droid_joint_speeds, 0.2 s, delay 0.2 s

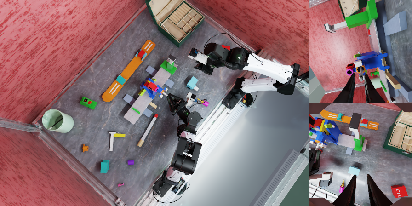R joints 20 61 61 -56 -1 0, 257 -211 203, 52 19 -83, 34 -94 0, 22. L joints -70 107 34 67 -58 99, 266 -12 131, 98 -20 -6, 0 26 -97, 18. Camera 149 255 1323, 13 -16 -98, -77 -64 0

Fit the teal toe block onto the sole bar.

[0.00, 0.00, 0.00, 0.00, 0.00, 0.00, 0.75, -0.23, -0.37, -0.09, -0.77, -0.29, -0.51, 0.37]
